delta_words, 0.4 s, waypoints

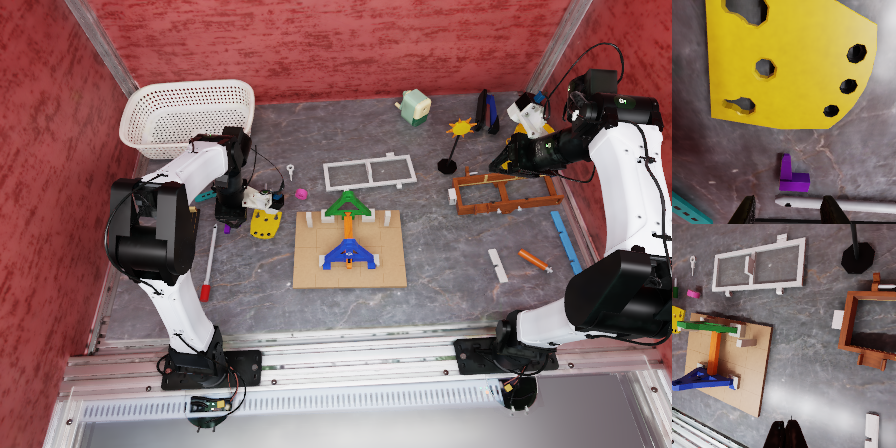R 295 590 453, -46 82 34, 89 43 15, 0. L -263 782 461, -17 99 -1, 7 0 -100, 37. Camera 831, -2 87 49, 100 2 0

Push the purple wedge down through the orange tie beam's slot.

R right 0 tipaway 0 L left 9 down 30 tipleft 1 open 1
